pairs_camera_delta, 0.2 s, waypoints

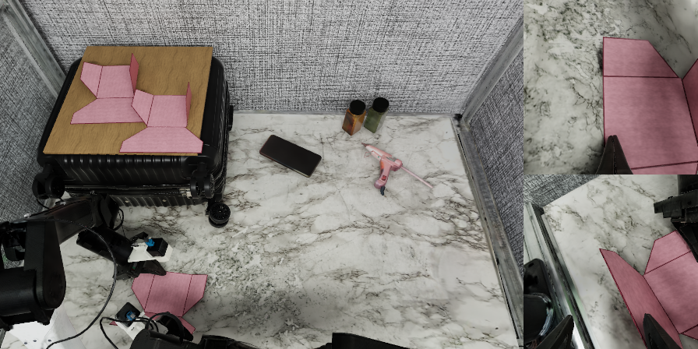R -230 326 726, -68 11 73, 52 -62 58, 63. L -236 226 863, 67 56 49, -16 75 -64, 0. Camera 862, -1 -53 -85

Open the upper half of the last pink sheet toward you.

R: position x=-3 y=+21 z=+44 rotation rx=-12.1 ry=+7.5 rz=+18.6 grip=+1 | L: position x=-5 y=+14 z=+6 rotation rx=-1.7 ry=-1.7 rz=+2.9
